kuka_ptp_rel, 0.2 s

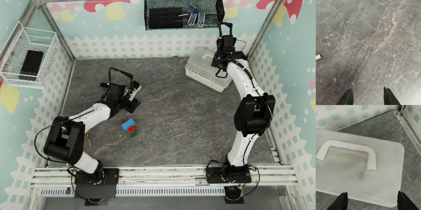R joints 4 110 102 -44 18 22, 504 -315 208, 60 -27 -75, -41 -91 -1, 59. L joints -20 89 48 -7 14 13, 360 133 87, 53 -44 -73, -62 -79 2, 35. Camera -165 4 948, 50 1 -86, -1 -100 -2

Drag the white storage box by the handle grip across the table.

R: PTP_REL {A1 -1.56, A2 5.70, A3 7.38, A4 -1.32, A5 -0.83, A6 -0.97}
R: GRIP(60.0)
L: PTP_REL {A1 1.69, A2 2.53, A3 -0.81, A4 5.03, A5 5.43, A6 2.96}
L: GRIP(29.9)
